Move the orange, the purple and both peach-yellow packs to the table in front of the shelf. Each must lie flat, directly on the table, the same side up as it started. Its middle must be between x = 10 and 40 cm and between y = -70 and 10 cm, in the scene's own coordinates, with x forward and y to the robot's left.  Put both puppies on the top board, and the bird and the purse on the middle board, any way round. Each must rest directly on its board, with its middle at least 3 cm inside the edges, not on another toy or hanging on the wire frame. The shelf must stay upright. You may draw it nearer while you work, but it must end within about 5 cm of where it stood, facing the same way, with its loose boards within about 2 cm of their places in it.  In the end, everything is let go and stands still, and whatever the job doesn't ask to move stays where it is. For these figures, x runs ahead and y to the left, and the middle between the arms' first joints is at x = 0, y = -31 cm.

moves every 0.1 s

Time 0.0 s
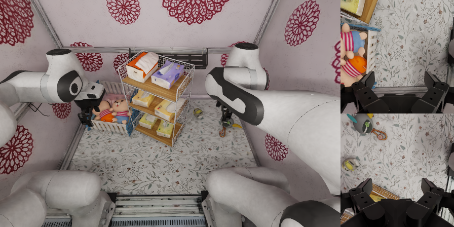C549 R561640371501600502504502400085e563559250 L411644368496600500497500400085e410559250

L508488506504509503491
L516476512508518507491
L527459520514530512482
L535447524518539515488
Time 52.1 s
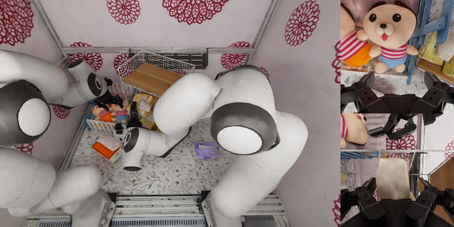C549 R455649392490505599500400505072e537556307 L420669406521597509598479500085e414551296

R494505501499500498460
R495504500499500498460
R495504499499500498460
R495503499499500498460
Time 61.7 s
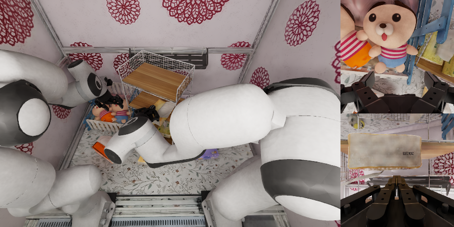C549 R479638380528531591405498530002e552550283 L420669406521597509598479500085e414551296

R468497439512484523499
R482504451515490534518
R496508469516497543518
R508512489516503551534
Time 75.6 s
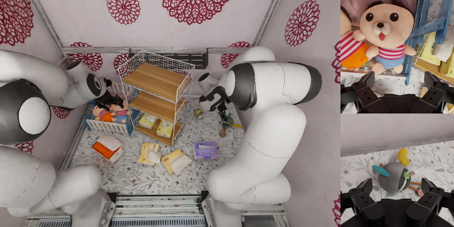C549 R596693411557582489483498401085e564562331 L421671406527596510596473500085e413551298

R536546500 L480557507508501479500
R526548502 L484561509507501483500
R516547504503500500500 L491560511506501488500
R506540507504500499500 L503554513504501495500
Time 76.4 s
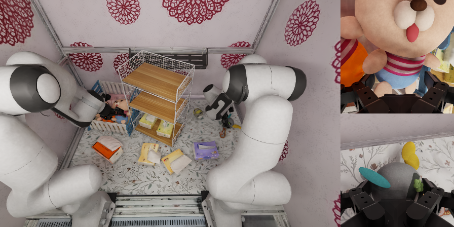C549 R604712410556582487484495401083e568570342 L421695409546588515589454498085e405557319

R501504506505500499460 L503517510
R501503505504500499460 L499512508
R501504503504500499460 L497509507
R500504502503500500460 L497508507
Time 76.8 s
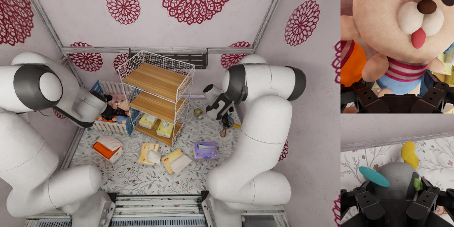C549 R604712412557582489484498401076e568570342 L422697410546587516589454497085e405558322

R499504501502500500460 L498507505
R499491499 L498506504
R498479498 L498504503
R498464498 L498503501
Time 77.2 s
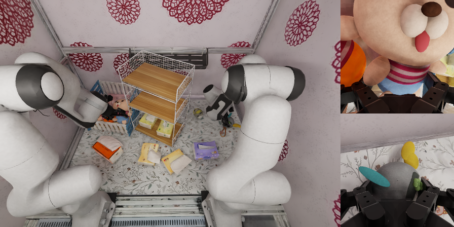C549 R605712412557582490484500401076e567570342 L422698411545588517589455496085e405559323

R498450498 L498502500
R498444495 L498502500
R498442491 L499501499
R498454486497499500490 L499501499
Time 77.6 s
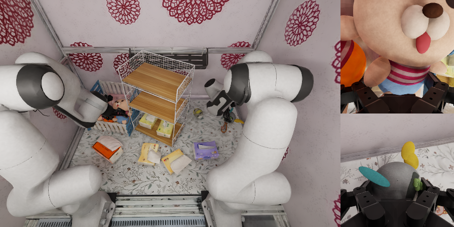C549 R605701416557582493484503401076e567566337 L422699411545588517589455496085e405559323

R497468484496499501490 L499501499
R496479483495500501490
R497485483495500501490
R497486485495500501490
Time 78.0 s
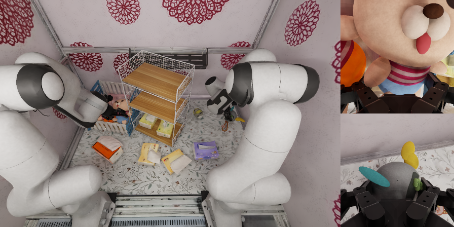C549 R605698415557582493484503401076e567564334 L422699411545588517589455496085e405559324

R497486486495500500490
R497486489496500500490
R498489493
R499493496
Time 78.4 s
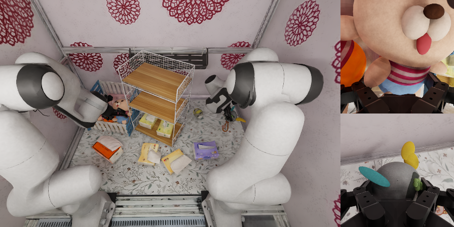C549 R604695412557582490484500401076e566562332 L422699411545588517589455496085e405559324

R501498498
R502502499
R502504500
R501504501
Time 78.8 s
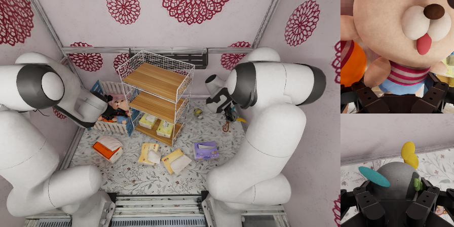C549 R604694411557582490484499401076e566562330 L422699411545588517589455496085e405559324

R500503503
R500502503
R500502503
R500502503
R500502503
R500502503
R501502503 L500500499500500500460
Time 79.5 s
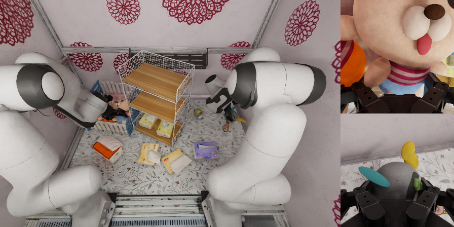C549 R604694411557582490484499401076e566562330 L422699411545588517589455496083e405559324

R501502503 L500499499500500500460
R501502504 L500499499500500500460
R501501504 L501499497499500500460
R500501504 L501499497499500500460
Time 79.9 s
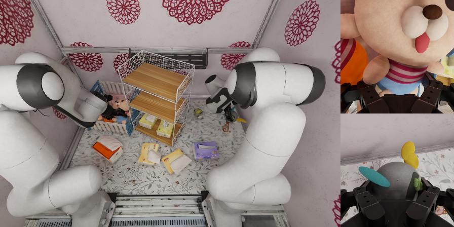C549 R604695411557582490484499401076e566562331 L422699412545588517589455496074e405559324

R500500503 L501498497499500500460
L501485497
L501473496
L501453493
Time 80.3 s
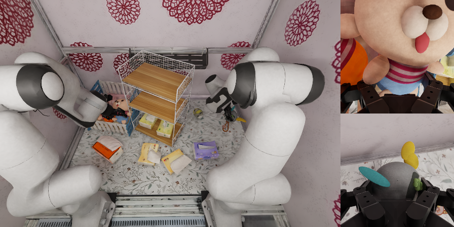C549 R604695412557582490484499401076e566562331 L422698412545588517589455496074e405558322

L501434490
L501427487
L502427483
L503446480
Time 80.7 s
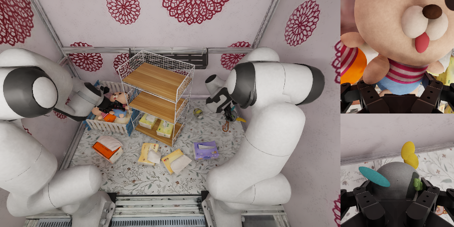C549 R604695412557582490484499401076e566562331 L421682413545587518589455495074e407554313

L503465479
L503481480
L502489482
L502490484
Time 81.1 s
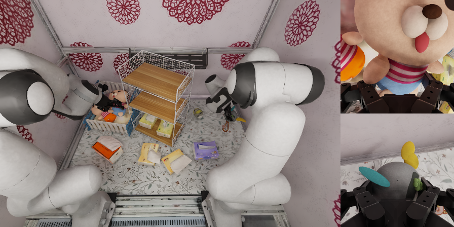C549 R604695412557582490484499401076e566562331 L421678411545587518589455495074e409553307

L502489486
L502488489
L501489492
L502492495
